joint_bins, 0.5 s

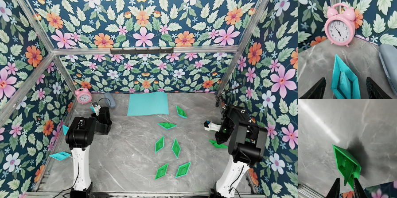R joints -18 116 85 -71 1 -67, 306 -409 58, -22 6 -97, 73 -66 -20, 21. L joints -3 132 65 47 -40 -15, 540 385 53, 75 61 -27, 63 -78 1, 67. Camera -85 -24 910, 65 4 -76, 2 -100 -3

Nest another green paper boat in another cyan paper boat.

128 129 126 131 128 128 57 128 132 128 132 128 128 181
